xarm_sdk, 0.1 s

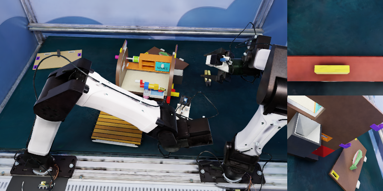R 347 -248 161, 47 79 -38, 74 -13 66, 72. L 119 -138 71, 67 -24 -71, -34 -94 0, 21. Camera -296 -34 686, 67 3 -74, 4 -100 0
right.set_servo_cartesian([347.4, -248.1, 161.0, 120.0, -40.7, 128.6])
right.set_gripper_position(636)
left.set_servo_cartesian([118.9, -138.1, 71.1, -179.6, -45.0, -20.0])
left.set_gripper_position(180)

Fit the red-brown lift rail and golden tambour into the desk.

right.set_servo_cartesian([346.3, -249.5, 162.9, 120.4, -40.8, 127.6])
right.set_gripper_position(644)
left.set_gripper_position(205)
